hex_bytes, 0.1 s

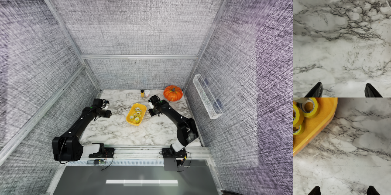R 68 745 438, -15 95 29, 88 0 47, 55. L -364 740 419, 6 91 40, 99 0 -14, 56. Camera 878, 0 76 65, 100 0 0

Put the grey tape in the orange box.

done
